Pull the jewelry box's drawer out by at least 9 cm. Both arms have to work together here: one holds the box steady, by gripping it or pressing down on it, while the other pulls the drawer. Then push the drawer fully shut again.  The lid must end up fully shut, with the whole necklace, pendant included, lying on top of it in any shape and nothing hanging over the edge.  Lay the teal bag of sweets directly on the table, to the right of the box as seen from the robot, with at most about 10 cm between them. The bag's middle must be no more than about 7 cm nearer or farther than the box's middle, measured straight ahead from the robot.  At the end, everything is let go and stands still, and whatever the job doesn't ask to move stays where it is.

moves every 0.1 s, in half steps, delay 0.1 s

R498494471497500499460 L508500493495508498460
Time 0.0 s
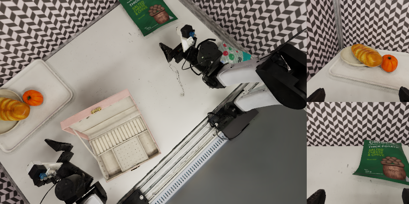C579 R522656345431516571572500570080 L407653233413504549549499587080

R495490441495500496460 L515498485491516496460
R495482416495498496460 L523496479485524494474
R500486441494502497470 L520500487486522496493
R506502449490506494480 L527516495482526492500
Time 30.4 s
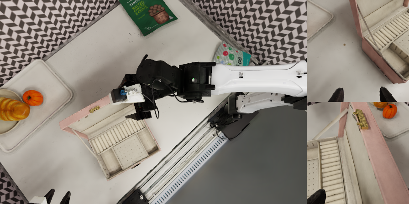C579 R483636273422560482470489595089 L436643206509563577599501487043

R509488479518490516500
R508492482515490515500
R511492478515490515500
R513492477514488513500
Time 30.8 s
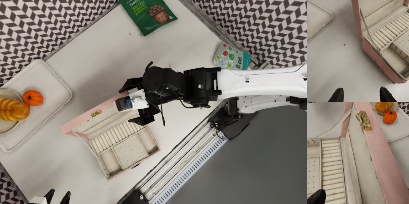C579 R484636271420558484468482593089 L436643206509563577599501487043

R512492475513488511500
R512494475513488511500
R511494478511490512500
R508494482507492510500
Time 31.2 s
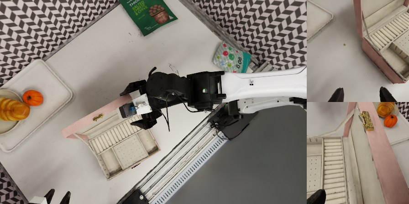C579 R485636269419557485466476591089 L436643206509563577599501487043

R505496488507492508500
R502496492504494507500
R502496492504494507500
R502496492503494505500
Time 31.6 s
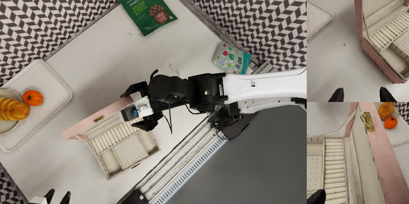C579 R485635268418556485465474590089 L436643206509563577599501487043

R503496494502496504500
R503496494
R502498495
hold
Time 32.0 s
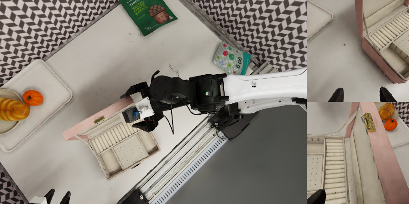C579 R486635267418555484464473589089 L436643206509563577599501487043

hold
hold
hold
hold
R511502483510494506473
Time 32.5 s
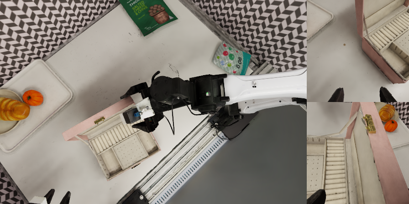C579 R486635267418555484464472589089 L436643206509563577599501487043

R521506463522488511473
R533514448532482512486
R532524451537484510500
R527528462540488510500
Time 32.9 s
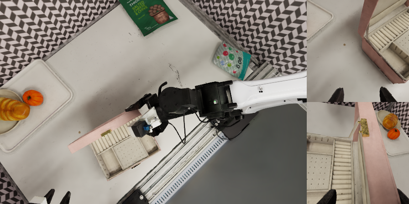C579 R490635258416551480457460581063 L436643206509563577599501487043

R525528471542490511500
R524528478545492512500
R523526483545494512500
R520526487546494514500
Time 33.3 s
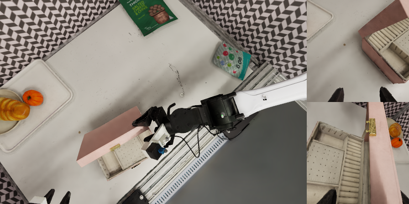C579 R496640249415550481452443567063 L436643206509563577599501487043

R517526489548496513500
R515528490548496513500
R513528491548498513500
R511534494547500511500
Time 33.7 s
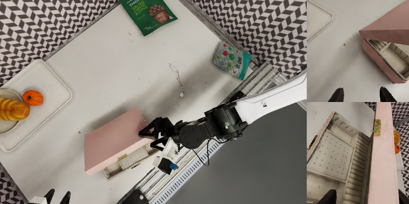C579 R501646243414549485450426546063 L436643206509563577599501487043

R506536494549502510500
R503542496546504509500
R500548500545504507500
R498544505541506508500
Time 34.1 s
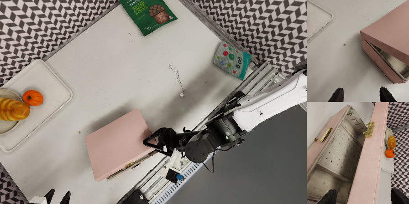C579 R504653238413549490450417526063 L436643206509563577599501487043

R495534507534508509500
R516502512524510510500
R539478517515512508500
R557460521508512507500
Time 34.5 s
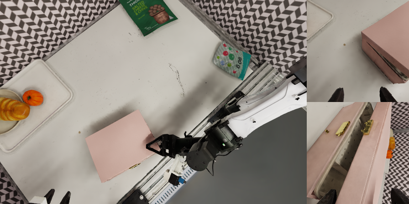C579 R508654236412547493453413516063 L436643206509563577599501487043

R566456526506512503500
R554484550495528498500
R542518573487542489500
R533542591482552483500
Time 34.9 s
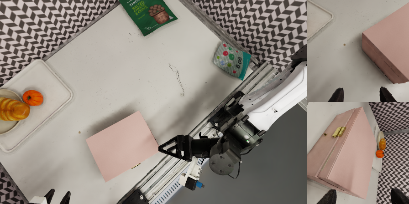C579 R516647239410544496457414526063 L436643206509563577599501487043

R534546593479554482500
R535540595474554485500
R535536595473556487500
R535538595473556487500
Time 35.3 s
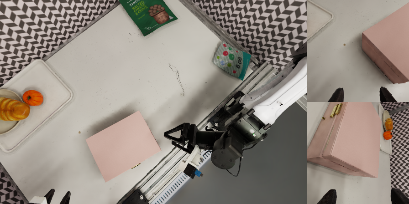C579 R520651248413549506459421545063 L436643206509563577599501487043

R536538592473556487500
R537538594472556486500
R539536593472556486500
R540536590472554486500
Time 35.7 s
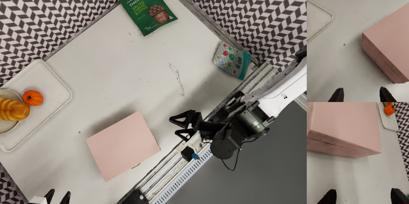C579 R525654261418554518472434570063 L436643206509563577599501487043

R543538584472552486500
R544540581471550484500
R546540580471550484500
R546540577470548482500
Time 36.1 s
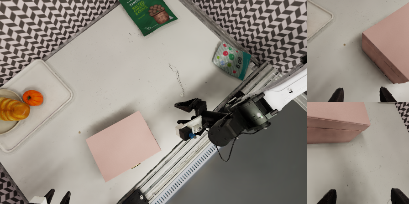C579 R529657273425561527489449585063 L436643206509563577599501487043

R547540574470546482500
R547540570468546483500
R548542567467544481500
R548542563467542481500
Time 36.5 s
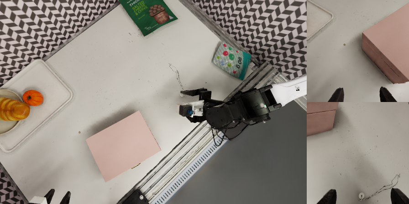C579 R534659283433567532506463593063 L436643206509563577599501487043

R549540560465540482500
R547538554465538482500
R546536552464538483500
R534530529474522485500
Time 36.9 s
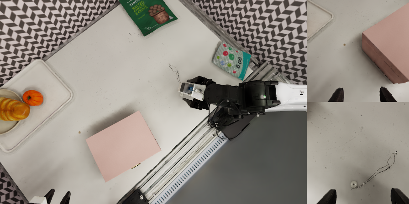C579 R540663295444575535529478593063 L436643206509563577599501487043

R529526523474518487500
R526520518475516488500
R527518529476520490500
R521510518484514491500
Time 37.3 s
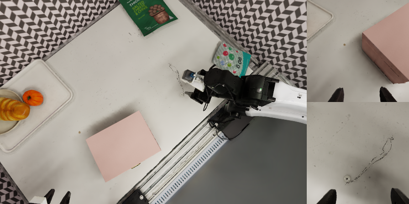C579 R544667301451581532542489590063 L436643206509563577599501487043

R516504512486510492500
R513502511487508493500
R516500516487512493500
R516502516489512492500
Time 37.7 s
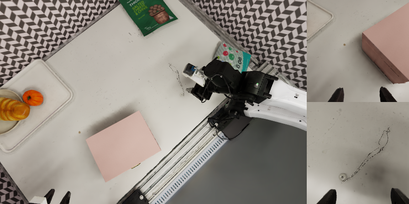C579 R545668303453583530546494589063 L436643206509563577599501487043

R515500515489510492500
R515500515489510492500
R516500516489510492500
R512498509492506493500
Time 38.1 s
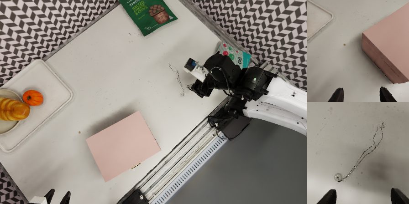C579 R547669305456585528550498586063 L436643206509563577599501487043

R509498504494504494500
R509496500497502495500
R509496500497502495500
R510496501497504495500
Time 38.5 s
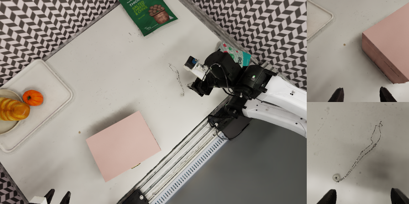C579 R547669305456585528551498586063 L436643206509563577599501487043

R510496501497504495500
R507498501497502495500
R507500501
R505502502
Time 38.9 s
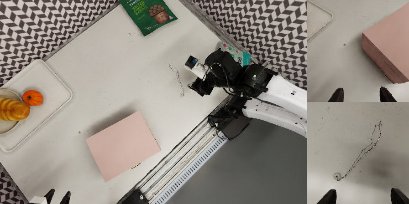C579 R548669305458587527551499586063 L436643206509563577599501487043

hold
hold
hold
hold
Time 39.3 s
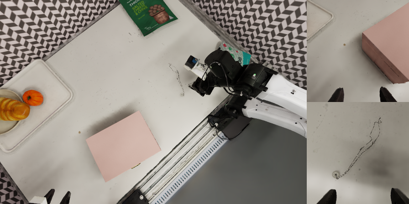C579 R548669305458587526551499586063 L436643206509563577599501487043

R493512504493512492480
R485522506486524487480
R481532508479536482489
R479532511479544482500
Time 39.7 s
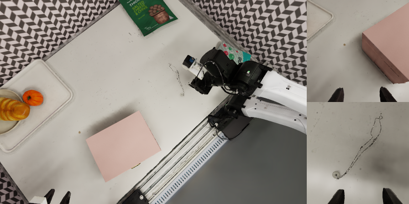C579 R547673305470593520558501581043 L436643206509563577599501487043

R477528517481548485500
R476526518481548485500
R475526516482548484500
R476530511482548483500
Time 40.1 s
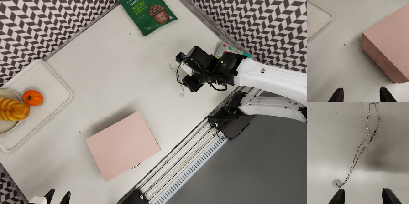C579 R543678307483597514573503568043 L436643206509563577599501487043

R479532507481548481500
R485534506478548480500
R489536501478544480500
R496538497478542480500
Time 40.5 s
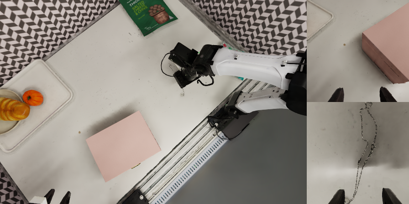C579 R538683309495600506587501550043 L436643206509563577599501487043

R504538491484530484500
R509536491490520490500
R513532491494512494500
R511524492495508496500
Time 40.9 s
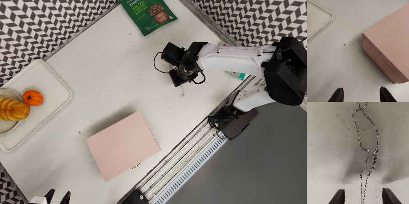C579 R537687309499600501591500542043 L436643206509563577599501487043

R515526490497506495500
R518530488496504493500
R520534487496504493500
R519536490496504493500
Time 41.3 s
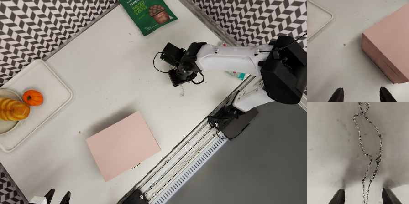C579 R537689310499600501591501541043 L436643206509563577599501487043

R518534488496504493500
R517528489496504493500
R517528489496504493500
R517528489496504493500
R517528489496502493500
R517528489496502493500
R517528489496502493500
R517528489496502493500
R517528489496502493500
R517528489496502493460
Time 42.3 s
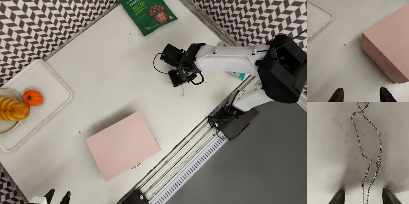C579 R537690310499600501591501541043 L436643206509563577599501487043

R517528489496502493460
R516528487495502496481
R519528485494502494500
R519528485494502494500
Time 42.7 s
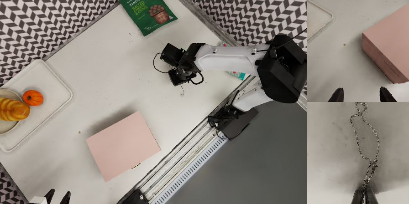C579 R537690310499600502591500540003 L436643206509563577599501487043

R519528485494502494500
R518528483494502494499
R518528483494502494499
R518528483494502494499
R519528485494502494499
R519502485494502494499
R518478483494502494499
R514436472497490499499
R508396464500476504499
R502368458505466509499
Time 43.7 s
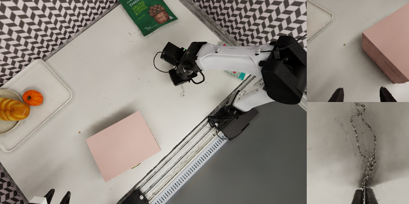C579 R536682309496600503590502543002 L436643206509563577599501487043

R505366450505458509499
R513378440502456504499
R518386438500456500499
R515394431503454501499
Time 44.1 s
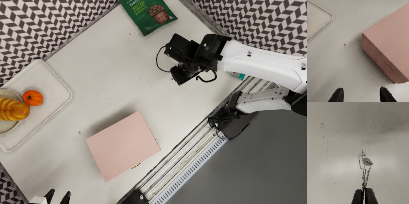C579 R532659304484599507579508561002 L436643206509563577599501487043

R512400425504454503499
R510420426505454504499
R509434433505454504499
R507448437506454506499
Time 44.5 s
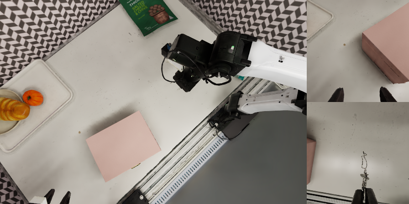C579 R530642293475597506559510580002 L436643206509563577599501487043

R501452436507452508499
R495452432508452511499
R491452430508452514499
R489454429509452516499
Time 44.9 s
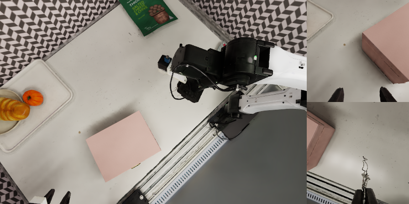C579 R527634282467594502535511593002 L436643206509563577599501487043

R488454431510454518499
R486454432511454517499
R483452434512454518499
R481452435512454518499
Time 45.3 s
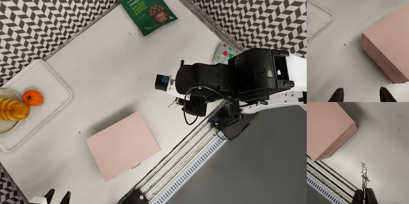C579 R524627271459591496513510599002 L436643206509563577599501487043

R479456436512454518499
R476458435512454518499
R474460435512454518499
R471458434513454520499
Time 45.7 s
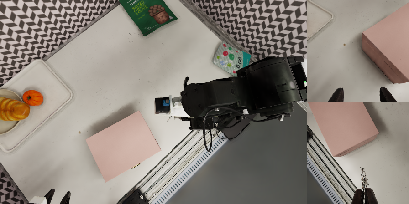C579 R521620260453588488487506599002 L436643206509563577599501487043

R468454433512454523499
R473468455510470518499
R480482476507484512499
R487494493506494506499
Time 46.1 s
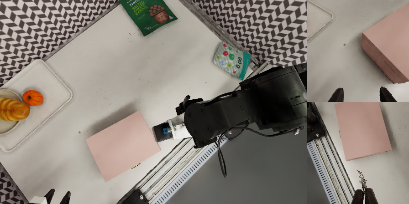C579 R518614252450585483468500595002 L436643206509563577599501487043

R491498496503496505499
R491498496503498505499
R493498495
R493500495
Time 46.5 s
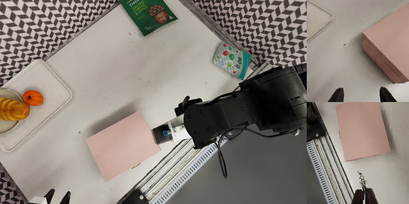C579 R518614252449584483467499594002 L436643206509563577599501487043

R494500497
R496502500
hold
R500504500
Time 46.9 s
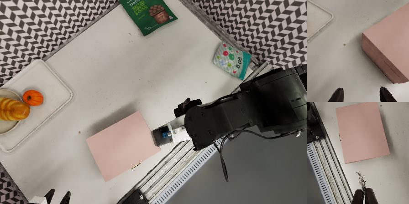C579 R517613252447583483467498594002 L436643206509563577599501487043

R502506499
R503506501
R503504501
hold
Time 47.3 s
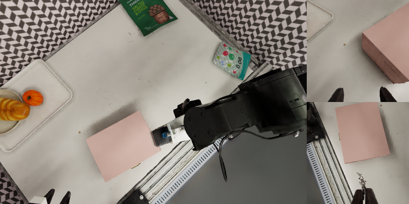C579 R517614252448584484467498594002 L436643206509563577599501487043

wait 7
R475512491
R448522483
R437528480
R423530476
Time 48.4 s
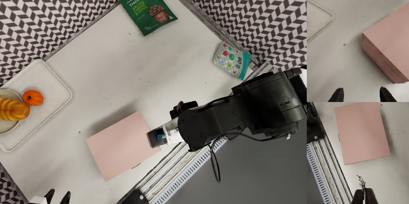C579 R511618250450585485467498594002 L436643206509563577599501487043

R419524476
R425518479497500506499
R420516478498500508499
R414512476496500509499
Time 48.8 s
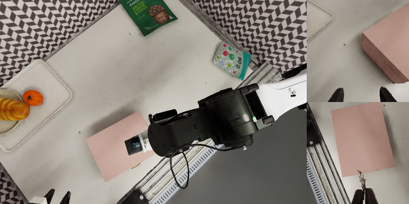C579 R503624247452586485467498594002 L436643206509563577599501487043

R421506477496500509499
R419514476496500509499
R420522478498500508499
R430516481498500508499
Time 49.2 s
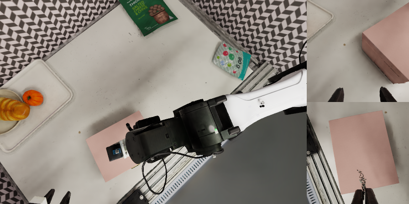C579 R492629243451586485467498594002 L436643206509563577599501487043

R430526481498500508499
R431534483498500508499
R442524486496500509499
R450540491497500506499
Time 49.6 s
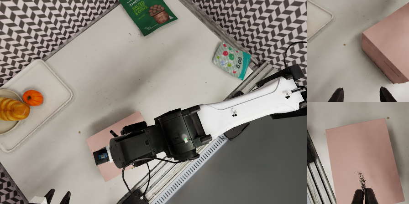C579 R484636240450586485467498594002 L436643206509563577599501487043

R458554493497500506499
R468550495
R481566499
R488566504
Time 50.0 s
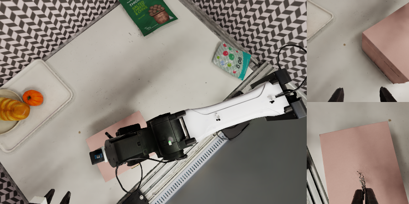C579 R480643240449585485468498595002 L436643206509563577599501487043

R494556506
R506548511
R505526509497498506499
R507516510496498509499
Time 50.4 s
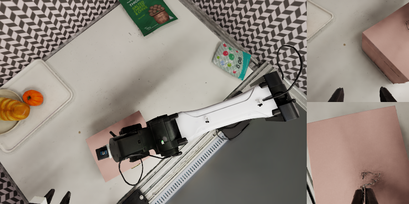C579 R481654241451586486468498595002 L436643206509563577599501487043

R507500508496498509499
R506498506497498506499
R503498505497498506499
R506502506497498506499
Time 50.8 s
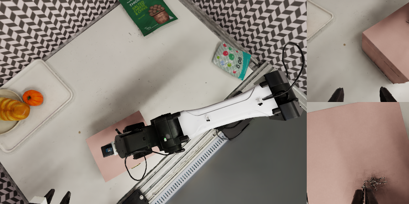C579 R483657242450585485468498595002 L436643206509563577599501487043

R507502508498498505499
R507500508497498506499
R504496507497498506499
R504496507497498506499
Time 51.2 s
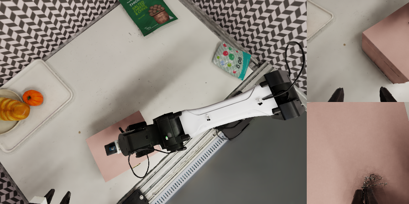C579 R485659243450585485468498595002 L436643206509563577599501487043

R503498505
R503496505
R503498505
R503498505
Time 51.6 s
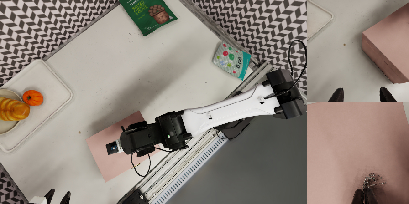C579 R485659243448584484467498594002 L436643206509563577599501487043

R503498505
R503498505
R503498505
R502498504
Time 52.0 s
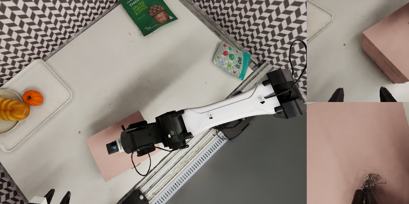C579 R485659243448584484467498594002 L436643206509563577599501487043

hold
hold
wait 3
R500498500500500500540
R500498500500500500540
